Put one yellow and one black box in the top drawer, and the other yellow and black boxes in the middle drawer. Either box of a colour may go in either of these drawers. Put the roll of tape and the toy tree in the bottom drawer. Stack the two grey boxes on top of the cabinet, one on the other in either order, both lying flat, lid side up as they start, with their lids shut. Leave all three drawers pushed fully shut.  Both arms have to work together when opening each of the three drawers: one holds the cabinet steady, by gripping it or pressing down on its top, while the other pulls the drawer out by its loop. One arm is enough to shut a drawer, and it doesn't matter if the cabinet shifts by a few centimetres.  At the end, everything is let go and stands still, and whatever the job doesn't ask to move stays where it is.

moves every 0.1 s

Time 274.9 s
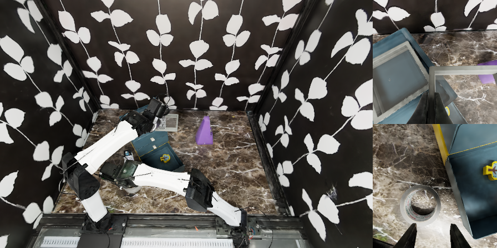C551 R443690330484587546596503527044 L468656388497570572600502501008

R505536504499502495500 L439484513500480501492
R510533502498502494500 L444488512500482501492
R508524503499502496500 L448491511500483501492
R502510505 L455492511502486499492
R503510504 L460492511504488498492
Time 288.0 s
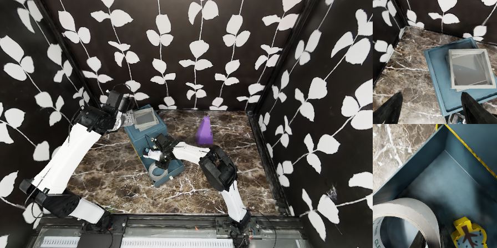C551 R467713354455589509521501598020 L434637372477569569595502530079

R500501500500501500527
R500501500500501500522
R503503500
R506490498500503498500
R507476497500504499500
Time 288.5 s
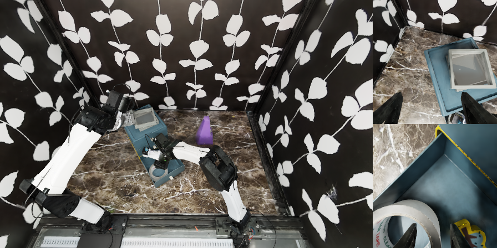C551 R466712354454588508521502598043 L434637372477569569595502530079

R505464499501507502500
R501453503505510506500
R497444505508516512500
R496442506510521516500
R500448498512526521500
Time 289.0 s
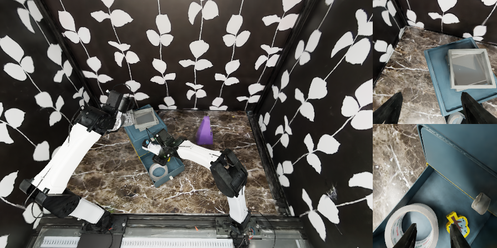C551 R465695354446581521536500593043 L434637372477569569595502530079

R504455493514529523500
R515468483515531525488
R521472478517533527488
R531482471518534527480
R535485469519535528486
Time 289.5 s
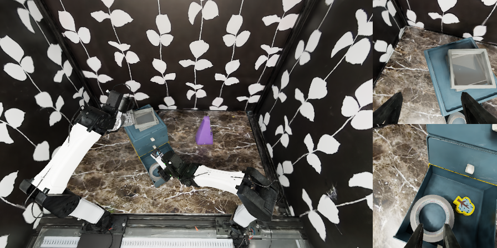C551 R472690341439565546560499580027 L434637372477569569595502530079

R534496471519533526483
R533505473518532524489
R523508483516527522491
R515506491515523521500
R502508509513519519496
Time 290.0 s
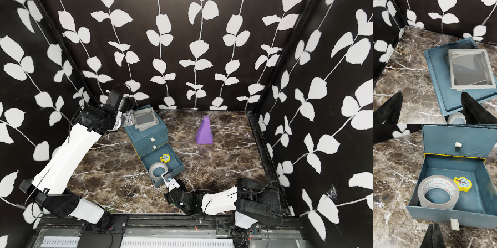C551 R481700324444542571578500562001 L434637372477569569595502530079

R493511519512516516500
R489516523509510510500
R486517521506505505500
R482508524503501501500
R481506527501497497500
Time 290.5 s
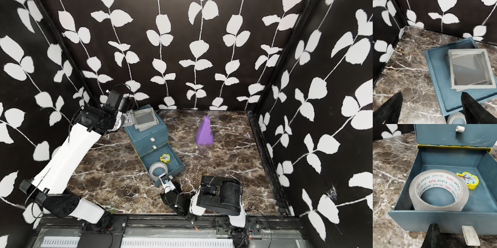C551 R476712330447537577582500557000 L434637372477569569595502530079

R478504535500497495500
R476506541500497494500
R474507546500498494500
R474508548500499495500
R477508546500500495500
